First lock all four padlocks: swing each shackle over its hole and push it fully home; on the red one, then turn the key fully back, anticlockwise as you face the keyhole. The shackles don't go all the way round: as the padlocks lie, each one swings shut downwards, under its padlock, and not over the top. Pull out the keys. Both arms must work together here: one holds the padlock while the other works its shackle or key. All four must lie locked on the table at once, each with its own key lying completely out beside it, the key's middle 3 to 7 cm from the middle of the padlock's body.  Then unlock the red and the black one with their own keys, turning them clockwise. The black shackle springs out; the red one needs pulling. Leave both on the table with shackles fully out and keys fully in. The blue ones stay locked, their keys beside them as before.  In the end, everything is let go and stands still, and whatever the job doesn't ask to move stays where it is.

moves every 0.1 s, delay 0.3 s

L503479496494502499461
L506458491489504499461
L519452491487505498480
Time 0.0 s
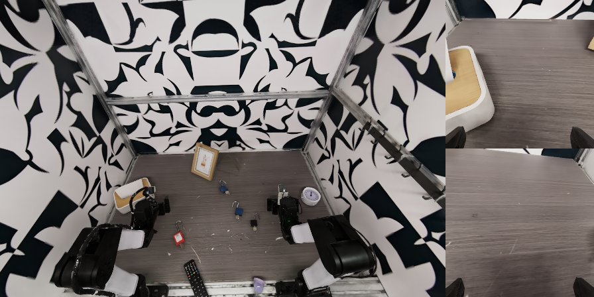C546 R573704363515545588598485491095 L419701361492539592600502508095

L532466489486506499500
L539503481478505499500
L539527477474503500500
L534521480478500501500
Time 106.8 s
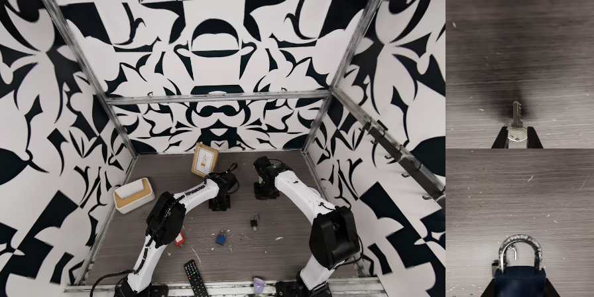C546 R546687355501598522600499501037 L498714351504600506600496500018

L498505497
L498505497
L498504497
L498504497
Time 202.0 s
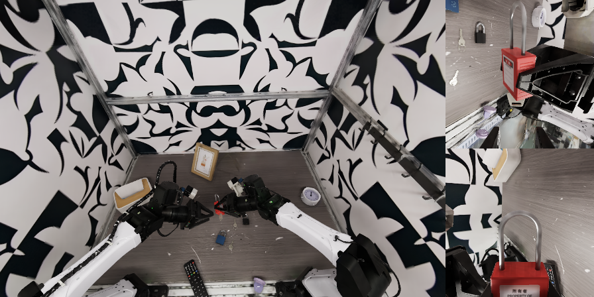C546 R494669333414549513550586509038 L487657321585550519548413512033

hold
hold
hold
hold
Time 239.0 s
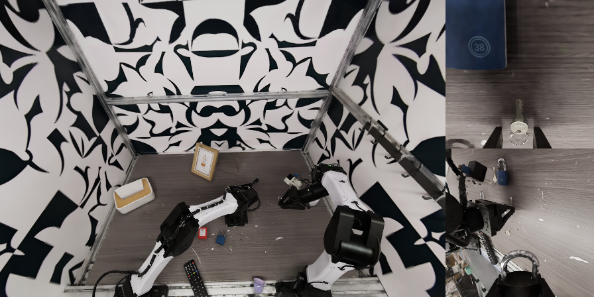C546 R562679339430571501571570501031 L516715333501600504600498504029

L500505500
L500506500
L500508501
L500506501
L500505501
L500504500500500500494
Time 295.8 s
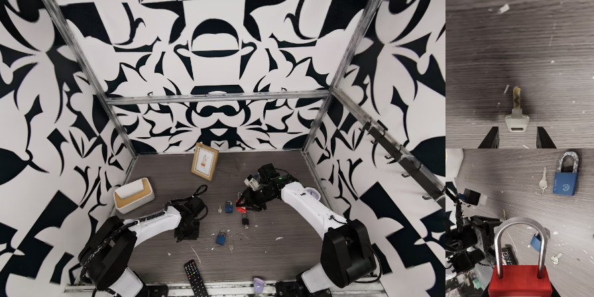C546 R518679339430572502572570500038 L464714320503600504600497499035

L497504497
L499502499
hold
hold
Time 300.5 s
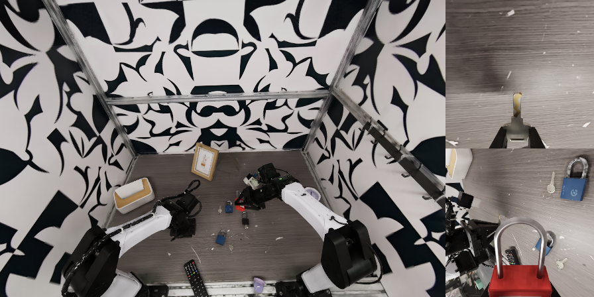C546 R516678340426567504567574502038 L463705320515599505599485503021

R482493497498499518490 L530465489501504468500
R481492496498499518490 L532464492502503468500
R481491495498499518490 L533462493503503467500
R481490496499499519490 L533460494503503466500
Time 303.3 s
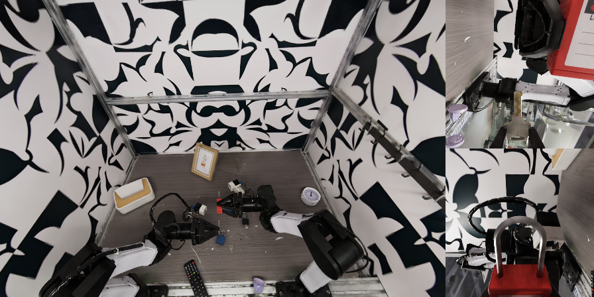C546 R493668334400501500501600500038 L492669313600505507504401513021

R501504499 L502473502511502493500
R501503499 L502473503511502493500
L501476502510502494500
L500483501507501496500
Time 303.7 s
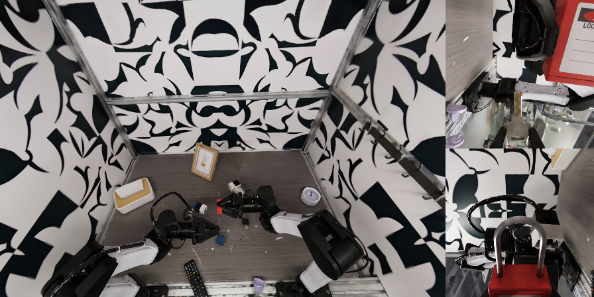C546 R493669333400501501501600500038 L492668312600504506503401512021

L499491499504500498500
L500495499
hold
R500502500
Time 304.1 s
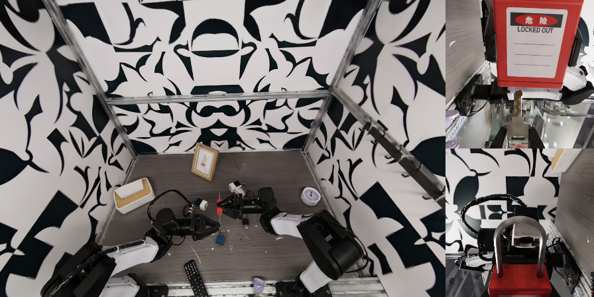C546 R493669333400500502500600500038 L492663313600499505498400505021

hold
hold
hold
hold
R500502499500499500490 L501501501500500500500
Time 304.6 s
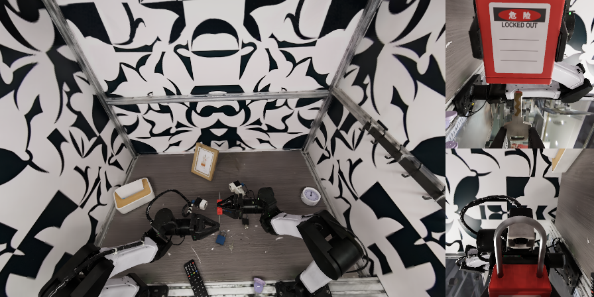C546 R493669333400500502500600500038 L492662313600498504498400503021

R500502498501499500490 L501501502501499500500
R500502496501498500490 L501501504
R500502495501497500490 L501501505501497500500
R500501495501496500490 L501502507500496500500
R500501494501495500490 L501503507500496501500
R500501493501495500490 L500503507500496501500
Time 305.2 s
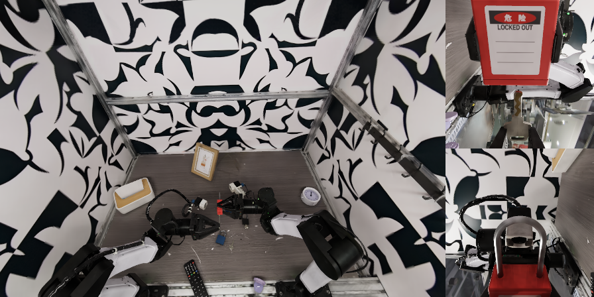C546 R493669333400500502500600500038 L492662313600497505497400502021

R500501494501496500490 L500503507500496501500
R500501495501496500490 L501503506499497500500
R500501495501496500490 L502502505499497500500
R500501496501497500490 L503502504
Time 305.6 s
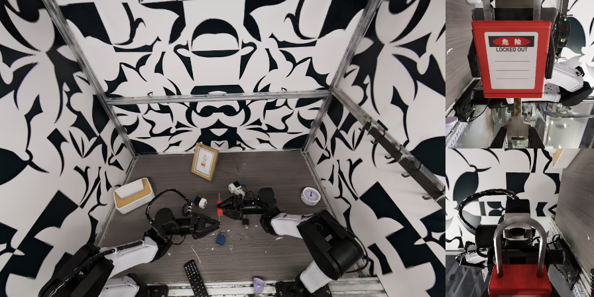C546 R493669332400500500500600501038 L492662314600497508497400501021

R500502496501497500490 L503502505499497500500
R500502496501497500490 L504502505499497500500
R500502496501497500490 L504502505499497500500
R500502496501497499490 L502502506499497500500
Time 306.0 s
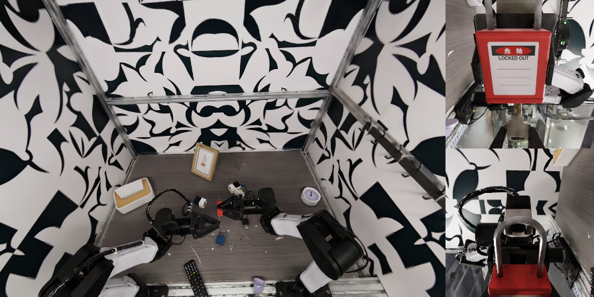C546 R493668331400500498500600501038 L493662315600498509497400500021

R500502497 L500503507499497500500
R500502497 L498502507499497500500
R500502497 L498502507499497500500
R500502497 L499502506499497500500
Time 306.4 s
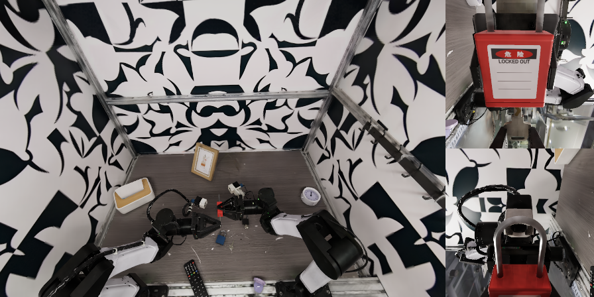C546 R493668331400500497499600502038 L493662314600498509498400500021

R500501497 L500501506499497500500
R500501498 L500501507500497500500
R500500498 L500500507500497500500
R500499498 L500499507501497499500
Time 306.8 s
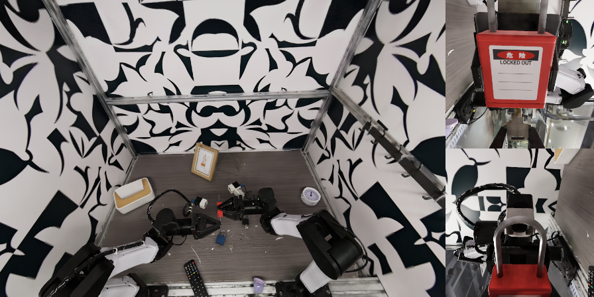C546 R493669331400500496500600503038 L493662314600498509498400501021

R500498498 L500499507501497499500
R500497498 L500498506501497499500
R500497499 L500497505501497499500
R500496503 L500496501
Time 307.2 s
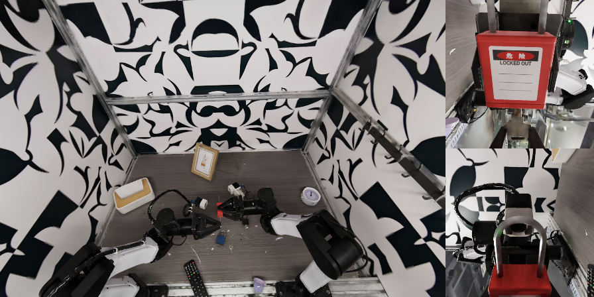C546 R493670330400501496501600501038 L493663314600499509499400502021

R500497504 L500497500
R500498504 L500498499
R500498504 L500498498
R500498504 L500498498
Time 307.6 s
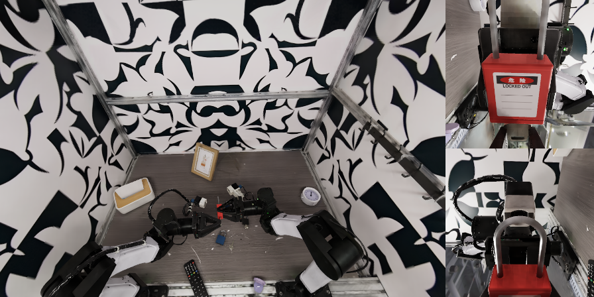C546 R493669329400501493501600501038 L493663316599499513498400502021

R500499504 L500499498
R500499503 L500499498
R500499503 L500499498
R500499502 L500499498
L500499497
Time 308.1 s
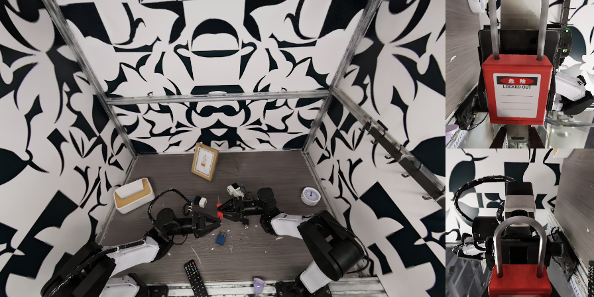C546 R493669329400501494501600502038 L493663316599498513498400501021

L500499497
L500500498
hold
hold
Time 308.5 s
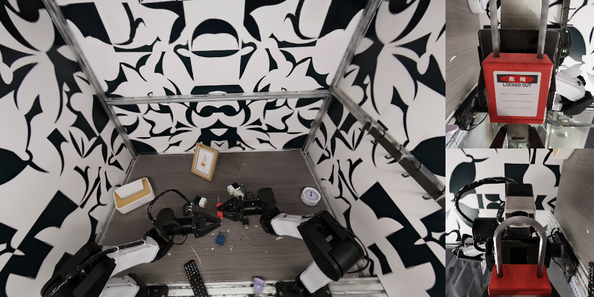C546 R493669329400501494501600502038 L493663317599498513498400501021

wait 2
R500500499499498500490 L500500500
R500500498 L500500501500499500500
R500500496499497500490 L500500502
R500501495500496500490 L500500504500498500500
R500501495500496500490 L500501505
R501501494500495500490 L500501506500497500500
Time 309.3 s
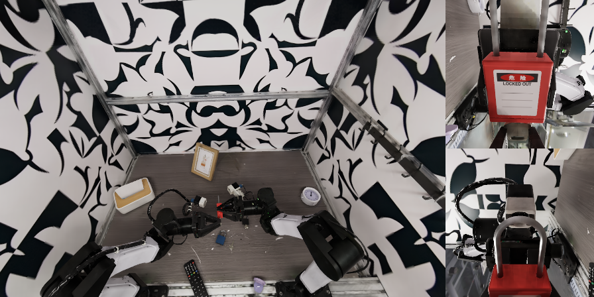C546 R493669329400501495500600502038 L493662316599498513498400501021

R500501493500495500490 L501501506500496500500
R500501492500494500490 L501501507500496500500
R500501491500494500490 L500501509500495500500
R501501491500493500490 L500501510500494500500
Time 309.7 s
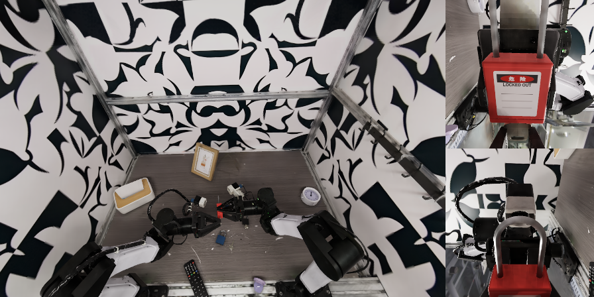C546 R493669329400500494500600502038 L493662316599498513498400501021

R501501490500493500490 L500501510500494500500
R501501489500492500490 L500501511500493500500
R501501489500492500490 L500501511500493500500
R501501490500493500490 L500501511500493500500
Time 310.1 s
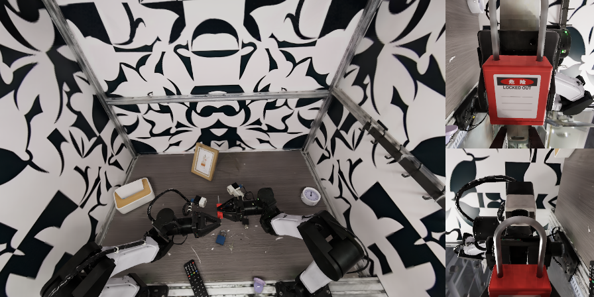C546 R493669329400500493500600502038 L493662317599498514498400501021

R501502492500494500490 L500501510500494500500
R501502492500494500490 L500501509500495500500
R501502492500494500490 L500502509500495500500
R501502492500494500490 L499502508500496500500
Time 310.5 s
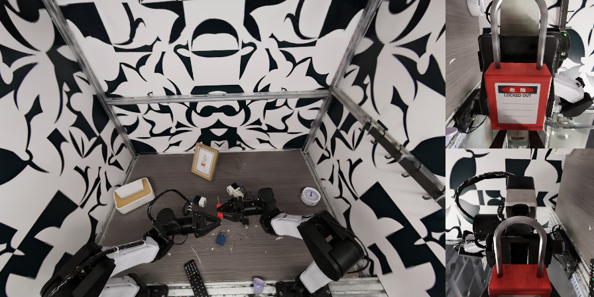C546 R493668328400500492500600502038 L493662317599498515498400501021

R500503492499494499490 L499502508499496501500
R500503493499495499490 L499503508499496501500
R501503494499496499490 L498502508499496501500
R501503494499496499490 L498502508499496501500
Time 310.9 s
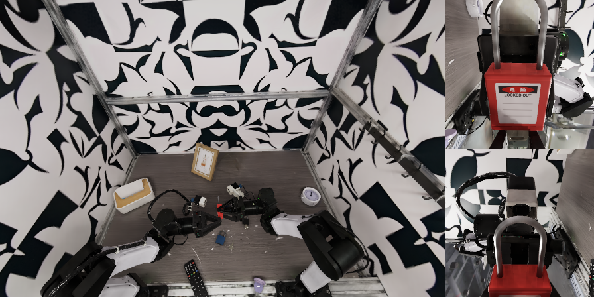C546 R494668328400500491499600503038 L494662317599497516497400500021

R500503494499496499490 L498502508499496501500
R500503494499497499490 L499502507499496501500
R500503494499497499490 L499502507499496501500
R500502494 L499502507500497500500
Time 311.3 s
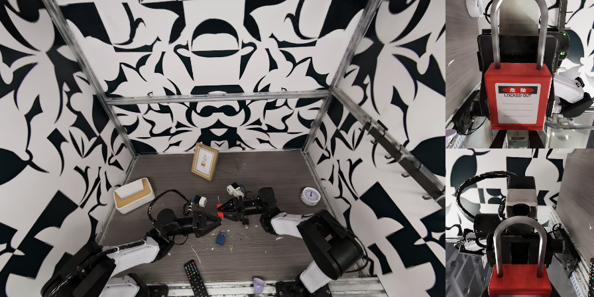C546 R494668328400500490499600503038 L494662317599497516497400500021

R500501494 L499501507500497500500
R500501494 L498500506500497500500
R500500493501497501490 L498500506500497500500
R500500493501497501490 L498499506500497500500
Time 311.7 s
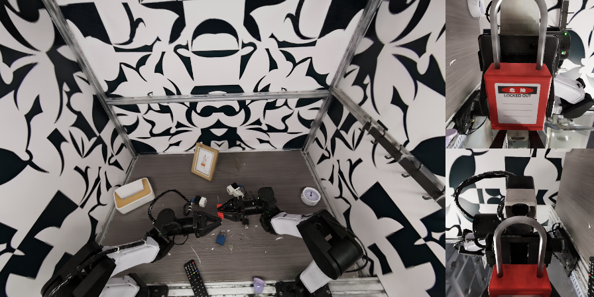C546 R494669328400500490500600501038 L494662317599498516498400501021

R500500493501497501490 L498499506500497500500
R500499493 L498499506500497500500
R500499493 L498499506501497500500
R500499493 L498499506501497500500
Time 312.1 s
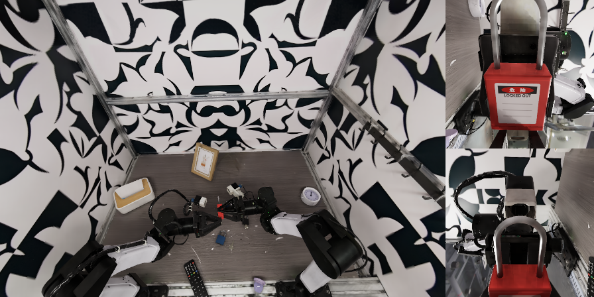C546 R494669328400500490500600501038 L494663317599498516498400501021

R500499493 L498499506500497500500
R500499493 L498499506500497500500
R500500493501497496490 L498499506500497504500
R500500493502497492490 L498499505499497508500
R500499493503497487490 L498498505499497513500
R500498493504497484490 L498496503500497516500
R500504493503498479490 L498502501497498521500
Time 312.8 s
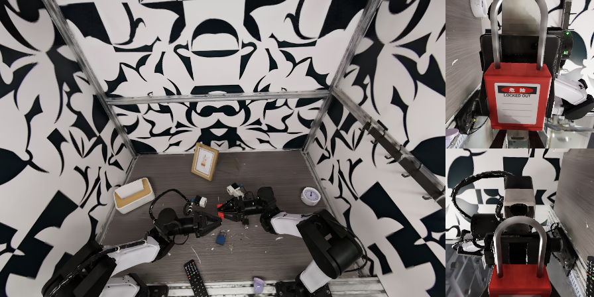C546 R494670329401502490502600501038 L494663318599501516500400503021

R500513492501499475490 L499510498495498525500
R502519491499500471490 L499515495493499528500
R502521490500501469490 L499517491493500529500
R502520487501500468490 L499516488493502528500
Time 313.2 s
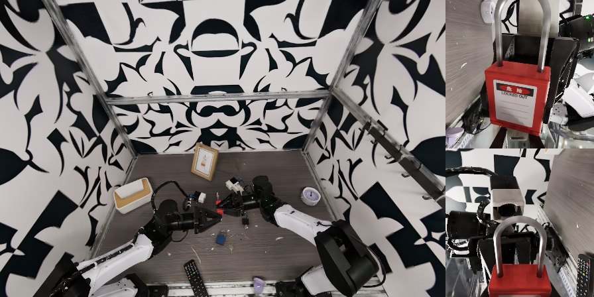C546 R494665331402515489514599508038 L495658320597513519513401501021

R502520486501500468490 L498516487493503527500
R503521486501500469490 L498517487493503524500
R505521487500500471490 L500517487493504522500
R506519487500500476490 L501514487494504516500
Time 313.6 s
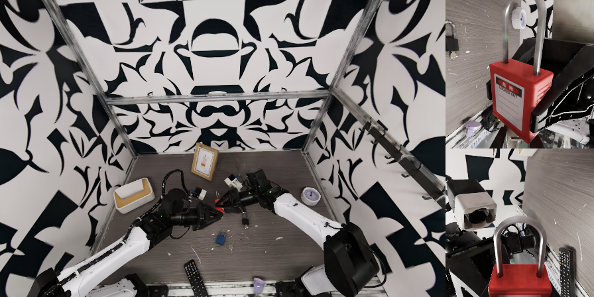C546 R494665332407536491535593511038 L496658321590538522538408506020

R506515488499500480490 L502511489495505511500
R506512489499500484490 L502509489496505506500
R507510490499500487490 L503507491497504503500
R507509491498500490490 L504506492497504501500
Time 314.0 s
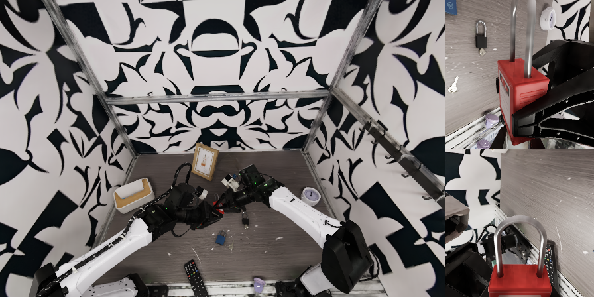C546 R493667331417555491554583513038 L496660320578559520558419511020

R508508491498501491490 L504505492497504500500
R507507492498501491490 L504505493497504500500
R507507492498501491490 L504504493498503499500
R506505493499501492490 L503502493498503499500
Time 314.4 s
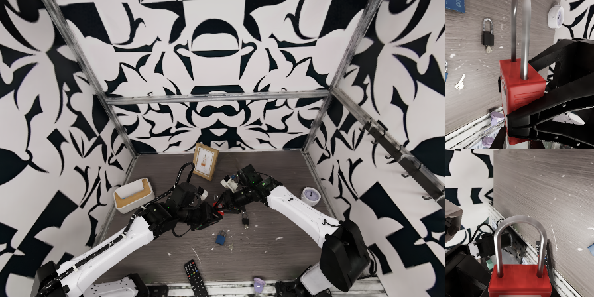C546 R493668331419557491556582514038 L496661320577561519560421511020

R505504494499501495490 L502501494498503499500
R505503495499501496490 L502501495498502499500
R504502496 L502500497
R503501497 L501499498
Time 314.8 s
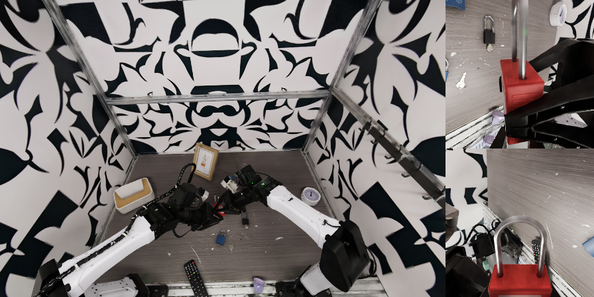C546 R494669330422561491560579514038 L497662319577562517561422511020

R503500498 L501499499
R503499499
R502500499
hold
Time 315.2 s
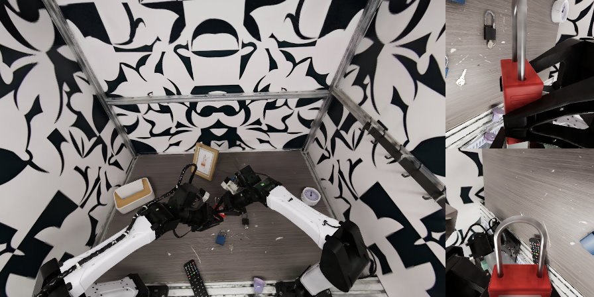C546 R494670329423563491562577513038 L497662318577562515561422511020

hold
hold
hold
hold
